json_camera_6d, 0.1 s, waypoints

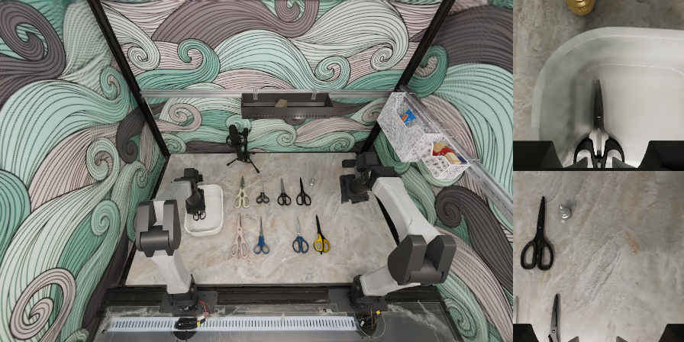R 370 127 839, -1 29 96, 100 -2 1, 41. L -265 199 957, -6 43 90, 98 -15 13, 28. Camera 878, 0 -65 -76
{"right": {"position": [0.370, 0.127, 0.839], "rotation": [-0.018, -0.957, 0.289, 1.000, -0.016, 0.012], "gripper": 0.041}, "left": {"position": [-0.265, 0.199, 0.957], "rotation": [-0.189, -0.889, 0.416, 0.980, -0.146, 0.133], "gripper": 0.028}}

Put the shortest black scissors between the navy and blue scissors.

{"right": {"position": [0.371, 0.126, 0.838], "rotation": [-0.015, -0.957, 0.288, 1.000, -0.013, 0.009], "gripper": 0.040}, "left": {"position": [-0.266, 0.204, 0.959], "rotation": [-0.186, -0.884, 0.429, 0.981, -0.142, 0.133], "gripper": 0.028}}
